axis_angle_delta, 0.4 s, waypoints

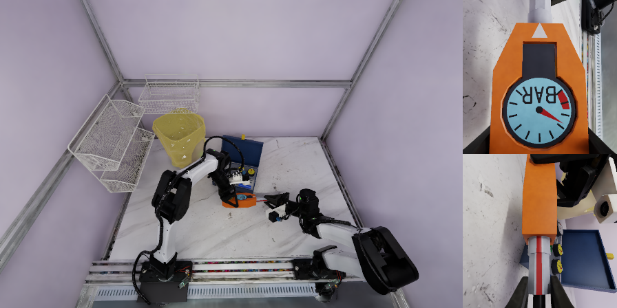R 257 -117 108, 50 80 -33, 53 2 85, 20. L 257 27 109, -45 -52 -73, -84 -4 54, 68. Camera -128 64 901, 64 -2 -77, -2 -100 2

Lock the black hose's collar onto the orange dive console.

right position: 0.1 1.4 0.0; rotation: 0.26 0.56 0.79 0.7; gripper: 0.0
left position: 0.0 0.0 -0.1; rotation: -0.22 0.69 -0.69 0.5; gripper: 2.7
